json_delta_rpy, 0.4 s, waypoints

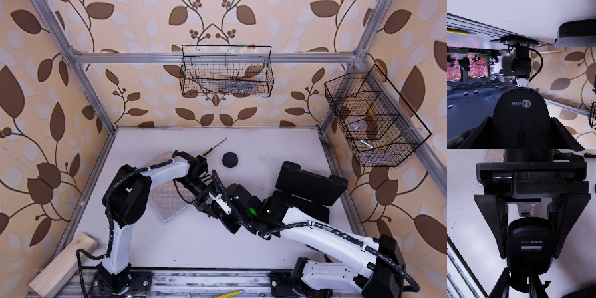R 182 -50 173, 39 45 -81, 76 -65 0, 18. L 212 -35 145, -60 -75 -26, 78 -62 1, 58. Camera -127 -54 893, 63 1 -77, 0 -100 -1

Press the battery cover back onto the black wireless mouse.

{"right": {"position": {"x": 2.0, "y": 0.0, "z": -2.0}, "rotation": {"roll": -0.5, "pitch": 0.2, "yaw": -0.3}, "grip": 0.14}, "left": {"position": {"x": 0.4, "y": -0.3, "z": -0.6}, "rotation": {"roll": -0.3, "pitch": -0.3, "yaw": 0.1}, "grip": 0.18}}
